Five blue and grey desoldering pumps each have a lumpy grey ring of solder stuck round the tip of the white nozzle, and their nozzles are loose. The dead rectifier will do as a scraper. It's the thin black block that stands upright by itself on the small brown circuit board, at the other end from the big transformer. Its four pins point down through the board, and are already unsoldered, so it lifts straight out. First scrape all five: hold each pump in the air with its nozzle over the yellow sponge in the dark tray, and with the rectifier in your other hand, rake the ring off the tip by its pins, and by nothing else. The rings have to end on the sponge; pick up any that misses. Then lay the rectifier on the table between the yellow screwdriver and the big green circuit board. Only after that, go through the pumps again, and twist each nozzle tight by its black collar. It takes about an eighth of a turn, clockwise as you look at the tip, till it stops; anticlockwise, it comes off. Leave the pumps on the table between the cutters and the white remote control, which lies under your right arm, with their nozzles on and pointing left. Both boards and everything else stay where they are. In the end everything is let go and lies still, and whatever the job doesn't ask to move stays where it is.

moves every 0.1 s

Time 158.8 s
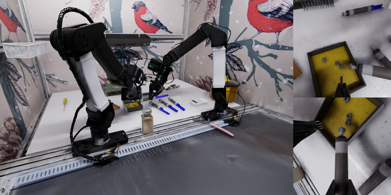C521 R505584451454584470536548580018 L482583448504566575600493501003

R491496498502500503490 L504496506
R491496499502500503490 L504495505
R492496500501500503490 L503495504
R491495500501500503490 L503496503
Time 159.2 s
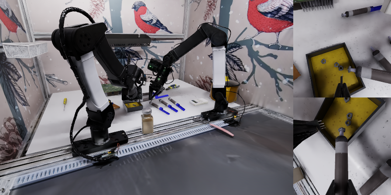C521 R505584451454584470536548580018 L483583449504565576600492501003

R491495500501500503490 L503496503
R491495500501500503490 L502497503
R492496500501500503490 L501497502
R493496500
